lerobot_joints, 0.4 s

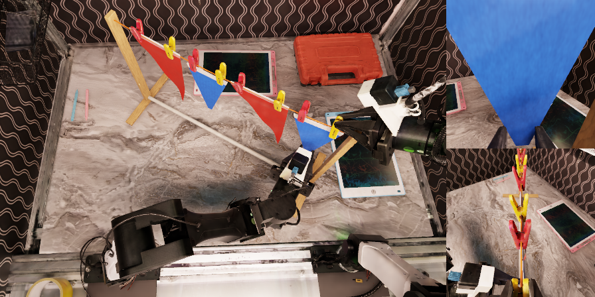R joints -5 65 92 -77 -51 -44, 227 -196 379, 47 73 -49, 84 -54 1, 14. L joints -76 115 61 54 -43 -6, 239 -175 195, 84 -54 0, -54 -84 10, 26. Camera -7 29 866, 37 -1 -93, -4 -100 -1
{"right_j1.pos": -5.3, "right_j2.pos": 64.6, "right_j3.pos": 91.6, "right_j4.pos": -77.0, "right_j5.pos": -51.0, "right_j6.pos": -44.0, "right_grip.pos": 16, "left_j1.pos": -76.3, "left_j2.pos": 115.0, "left_j3.pos": 61.2, "left_j4.pos": 54.0, "left_j5.pos": -43.2, "left_j6.pos": -5.7, "left_grip.pos": 28}

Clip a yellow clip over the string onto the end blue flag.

{"right_j1.pos": -5.6, "right_j2.pos": 63.8, "right_j3.pos": 88.9, "right_j4.pos": -76.0, "right_j5.pos": -51.5, "right_j6.pos": -43.9, "right_grip.pos": 0, "left_j1.pos": -76.3, "left_j2.pos": 115.0, "left_j3.pos": 61.2, "left_j4.pos": 54.0, "left_j5.pos": -43.2, "left_j6.pos": -5.7, "left_grip.pos": 22}
